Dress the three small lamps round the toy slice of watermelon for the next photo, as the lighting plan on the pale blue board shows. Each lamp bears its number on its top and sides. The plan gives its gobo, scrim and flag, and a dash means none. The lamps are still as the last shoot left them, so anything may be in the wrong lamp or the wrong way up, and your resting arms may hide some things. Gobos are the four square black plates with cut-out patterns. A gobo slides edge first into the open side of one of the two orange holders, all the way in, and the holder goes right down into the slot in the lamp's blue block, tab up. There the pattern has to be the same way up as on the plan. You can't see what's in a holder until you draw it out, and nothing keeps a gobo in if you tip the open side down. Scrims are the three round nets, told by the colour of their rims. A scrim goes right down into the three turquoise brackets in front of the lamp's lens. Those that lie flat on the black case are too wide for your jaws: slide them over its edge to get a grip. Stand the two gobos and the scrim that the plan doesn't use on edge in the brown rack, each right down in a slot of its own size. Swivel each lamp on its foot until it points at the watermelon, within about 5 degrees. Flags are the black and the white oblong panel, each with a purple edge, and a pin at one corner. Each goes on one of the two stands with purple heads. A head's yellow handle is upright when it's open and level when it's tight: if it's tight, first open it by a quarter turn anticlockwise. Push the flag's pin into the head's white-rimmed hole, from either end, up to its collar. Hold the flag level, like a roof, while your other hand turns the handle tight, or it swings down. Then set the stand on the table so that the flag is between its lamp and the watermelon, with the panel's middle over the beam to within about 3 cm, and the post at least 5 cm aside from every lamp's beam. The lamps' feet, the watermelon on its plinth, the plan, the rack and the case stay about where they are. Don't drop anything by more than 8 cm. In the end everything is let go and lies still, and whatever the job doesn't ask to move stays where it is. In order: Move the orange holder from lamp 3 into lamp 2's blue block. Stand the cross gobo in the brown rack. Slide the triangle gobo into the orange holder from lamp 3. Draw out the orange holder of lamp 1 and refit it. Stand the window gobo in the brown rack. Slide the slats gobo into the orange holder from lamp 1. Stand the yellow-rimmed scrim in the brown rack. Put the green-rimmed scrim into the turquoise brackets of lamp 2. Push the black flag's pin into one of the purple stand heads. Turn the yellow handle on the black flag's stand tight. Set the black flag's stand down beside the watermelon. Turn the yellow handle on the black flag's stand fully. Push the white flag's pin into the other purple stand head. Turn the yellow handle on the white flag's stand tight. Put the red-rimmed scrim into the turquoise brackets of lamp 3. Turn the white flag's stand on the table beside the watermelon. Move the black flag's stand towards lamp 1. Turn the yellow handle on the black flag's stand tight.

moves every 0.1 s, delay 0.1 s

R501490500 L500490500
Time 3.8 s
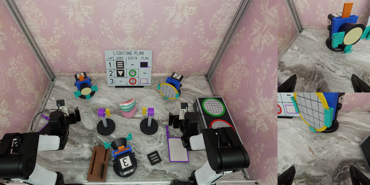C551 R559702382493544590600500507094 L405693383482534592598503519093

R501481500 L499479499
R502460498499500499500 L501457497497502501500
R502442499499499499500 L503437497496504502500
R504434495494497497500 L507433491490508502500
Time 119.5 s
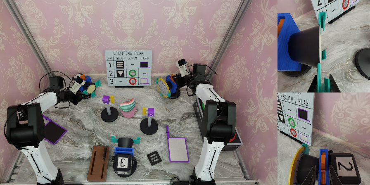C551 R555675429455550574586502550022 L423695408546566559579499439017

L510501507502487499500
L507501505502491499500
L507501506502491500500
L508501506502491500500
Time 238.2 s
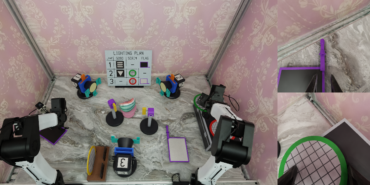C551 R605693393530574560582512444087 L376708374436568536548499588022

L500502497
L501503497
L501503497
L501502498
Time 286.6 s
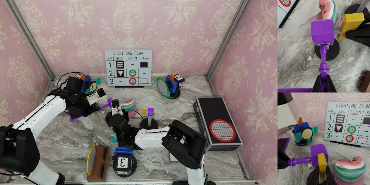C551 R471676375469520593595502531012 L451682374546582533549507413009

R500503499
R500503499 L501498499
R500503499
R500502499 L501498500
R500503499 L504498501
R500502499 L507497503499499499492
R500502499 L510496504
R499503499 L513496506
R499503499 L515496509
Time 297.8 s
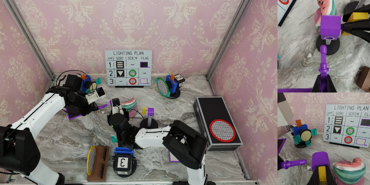C551 R472674376471519594596503529012 L450679373544584530547507412009

R501509499 L507509504499512497492
R502509499498500497500 L505511501498508497492
R502509499498500497500 L503510500497505497492
R502508499498500497500 L502509499497504497492
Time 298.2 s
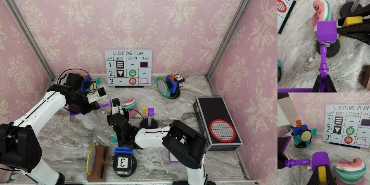C551 R471674376471519594596503529012 L451679374547583529539509408009

R501508499498500497500 L502509499497503497492
R502508499498500497500 L502509500497502498492
R502508499498500497500 L502509499497502498492
R502508499498500497500 L501506499497501499492
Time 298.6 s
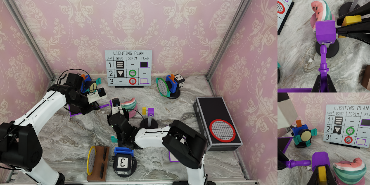C551 R471675376471519594596503529012 L452680374549583527537508407009

R501508499498500497500 L501503499
R501508499
R502508499
R502508499
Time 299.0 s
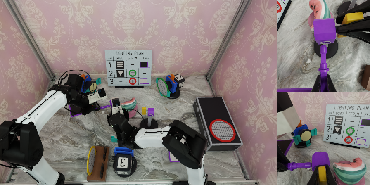C551 R471675376471519594596503529012 L452681374550583525536506407009

R502508499
R502508499
R501508499 L502499499500498500492
R501508499 L504499497500497500492
R502508499 L503499497500496501492
R502508499 L502499496500495501492
R502508499 L502498495501494502492
R502508499 L500498496502494502492
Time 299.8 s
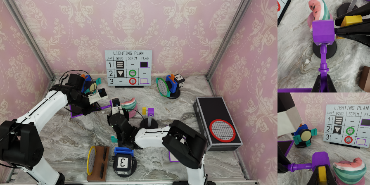C551 R471675376471519594596503529012 L453682373550583524538503408009

R502508499 L498497497502495502492
R501508499 L497496500503496502492
R501507499 L496497500503496502492
R502507499 L496497500504497502492
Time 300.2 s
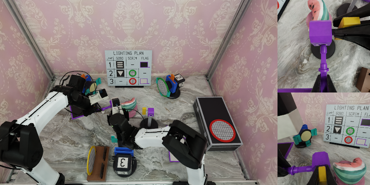C551 R471675376471519594596503529012 L454682372550583524540502408009

R502508499 L496497500504497502492
R502508499 L497496500503498502492
R502508499 L499497502502499502492
R502508499
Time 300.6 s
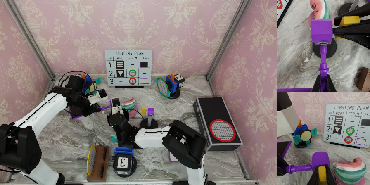C551 R471675376471519594596503529012 L453681372548583527542505409009

R502508499
R501508499
R501508499
R502507499
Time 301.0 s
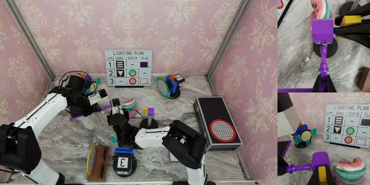C551 R471675376471519594596503529012 L453681372547584528542506410009

R502508499 L502500501
R502508499 L503499501
R502508499 L505499502
R502508499 L506499504
R502507499 L505499504
R502507499 L503500505
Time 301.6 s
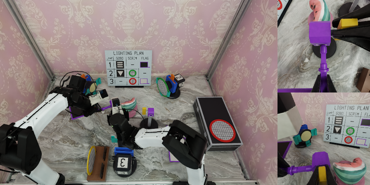C551 R471675376471519594596503529012 L454681372547584527542506409009

R502508499 L501501504
R502508499 L501501504
R502507499 L501501504
R502508499 L501501504
R502508499 L501501504
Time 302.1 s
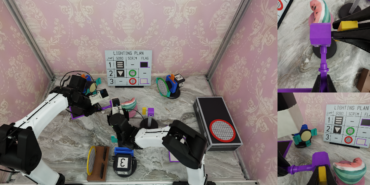C551 R471675376471519594596503529012 L454680372547584528542506410009

R502507499 L501502502
R502508499
R502507499
R502508499
